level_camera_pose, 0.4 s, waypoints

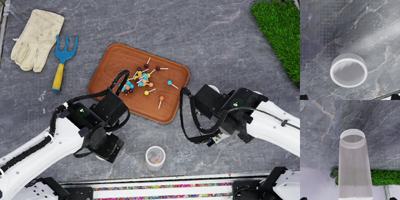R 269 737 237, 46 81 37, -59 -3 81, 82. L -135 798 157, -1 100 0, 89 0 -46, 82. Camera 864, 1 94 35, 100 -1 0
R567684309546581537441497581082 L466699289499600500589500454082

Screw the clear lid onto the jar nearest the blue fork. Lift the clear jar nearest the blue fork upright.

R569685309552572547433500574082
